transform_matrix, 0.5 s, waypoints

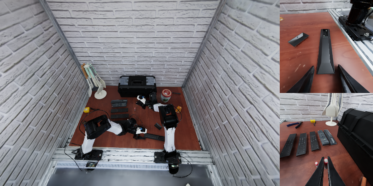R 442 -53 101, 23 92 -31, 97 -22 5, 9. L 163 -130 13, -14 -85 -50, -99 16 1, 59. Camera -112 -102 932, 63 2 -77, 3 -100 -1
right matrix: 0.025 0.973 0.229 0.442 0.314 -0.225 0.922 -0.053 0.949 0.049 -0.311 0.101; gripper: 0.009
left matrix: -0.076 -0.987 -0.142 0.163 -0.494 0.161 -0.854 -0.130 0.866 0.005 -0.500 0.013; gripper: 0.059

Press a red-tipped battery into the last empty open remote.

right matrix: 0.006 0.991 0.130 0.387 0.569 -0.110 0.815 -0.070 0.822 0.069 -0.565 0.113; gripper: 0.000
left matrix: -0.079 -0.987 -0.142 0.164 -0.505 0.163 -0.848 -0.128 0.859 0.005 -0.511 0.007; gripper: 0.030
